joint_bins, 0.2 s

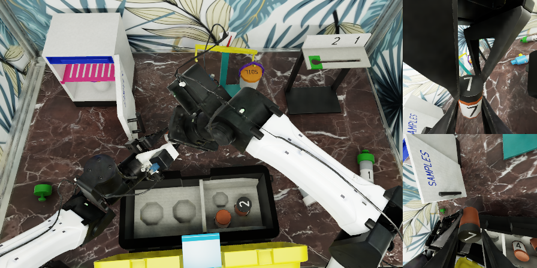R joints 48 105 110 -63 -3 58, 299 41 247, 30 44 -85, -8 -88 -48, 38. L joints -34 72 25 44 10 37, 309 64 211, 72 -69 -7, -60 -56 -57, 37. Camera -3 -2 843, 45 0 -89, -1 -100 0

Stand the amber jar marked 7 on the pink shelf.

128 128 128 128 128 128 129 128 128 128 128 128 128 71
